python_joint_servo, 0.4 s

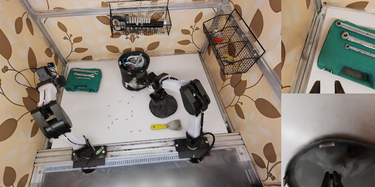R joints 29 109 73 -55 0 2, 292 -137 34, -1 -1 -100, 46 -89 0, 4. L joints 25 95 73 -25 11 11, 424 474 173, 69 13 -71, 18 -98 -1, 19. Camera -190 -1 956, 52 -2 -86, -8 -100 -2
right.servo_j([0.506, 1.902, 1.280, -0.966, 0.007, 0.033])
right.gripper.move(0.004)
left.servo_j([0.431, 1.650, 1.269, -0.435, 0.191, 0.191])
left.gripper.move(0.019)

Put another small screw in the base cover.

right.servo_j([0.491, 1.912, 1.270, -0.930, 0.003, 0.005])
right.gripper.move(0.018)
